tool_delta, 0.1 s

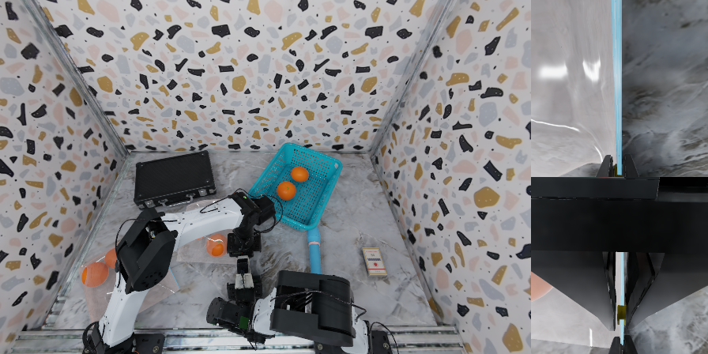R -49 773 269, -6 32 95, 100 -2 7, 1. L -51 760 295, -1 99 -16, 100 2 6, 5. Camera 792, 2 77 64, 100 -2 0

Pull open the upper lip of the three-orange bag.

R501498500501500500499 L522499495500506500495
